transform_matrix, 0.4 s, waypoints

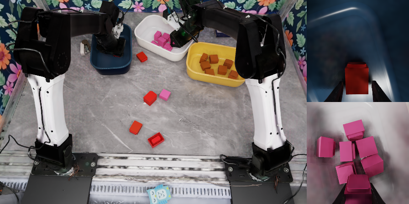R 507 -53 48, 33 33 -88, 71 -70 1, 31. L 466 195 22, 33 -7 -94, -23 -97 0, 46. Camera -133 20 693, 48 2 -88, 3 -100 0
right matrix: 0.617 0.714 0.331 0.507 0.633 -0.700 0.331 -0.053 0.468 0.005 -0.884 0.048; gripper: 0.031
left matrix: 0.918 -0.226 0.326 0.466 -0.214 -0.974 -0.072 0.195 0.334 -0.003 -0.943 0.022; gripper: 0.046

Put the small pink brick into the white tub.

right matrix: 0.597 0.726 0.341 0.513 0.629 -0.688 0.362 -0.049 0.497 -0.002 -0.868 0.048; gripper: 0.047
left matrix: 0.917 -0.226 0.328 0.466 -0.214 -0.974 -0.073 0.195 0.336 -0.003 -0.942 0.022; gripper: 0.047
